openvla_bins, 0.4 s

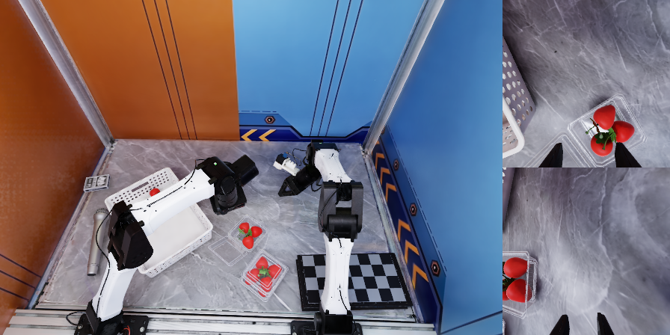R 116 90 1013, -63 52 58, 54 -24 80, 23. L -69 125 904, 1 42 91, 94 -31 14, 42. Camera 920, -1 -64 -77

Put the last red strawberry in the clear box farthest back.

128 128 128 128 128 128 60 92 119 136 130 123 132 112
